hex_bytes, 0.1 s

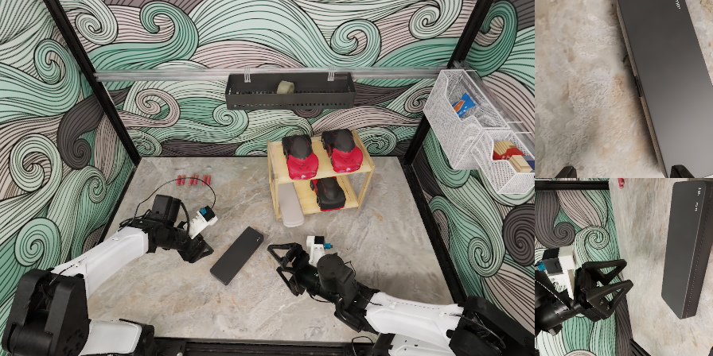R 0 709 333, -78 26 57, 21 97 -16, 94. L -217 767 413, 46 84 29, 63 -8 -77, 57. Camera 859, -3 75 66, 100 4 0

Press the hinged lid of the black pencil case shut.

8008008008008008000027CA7DC7B77E48B5827654
